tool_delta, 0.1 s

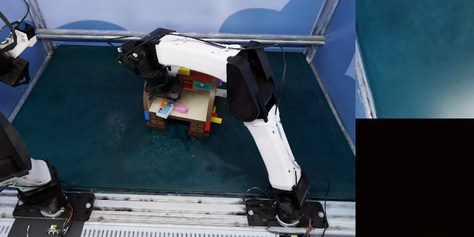R -16 555 606, 26 87 42, 91 -8 -41, 32. L -408 435 543, -6 85 52, 92 25 -31, 29. Camera 686, 0 74 68, 100 0 0

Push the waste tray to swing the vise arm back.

R502493491505501502501 L500500500500500500501
